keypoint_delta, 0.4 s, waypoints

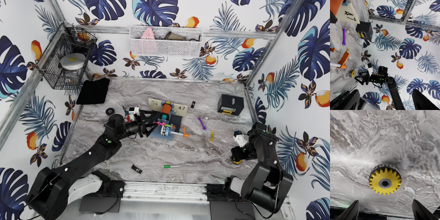R 408 865 296, 0 100 0, 99 0 16, 73. L -32 679 408, 88 8 46, 0 -98 19, 74. Camera 936, 2 83 56, 100 -2 0

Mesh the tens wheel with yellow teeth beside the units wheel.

R500508504496499503505499504 L501508502502518503499504493
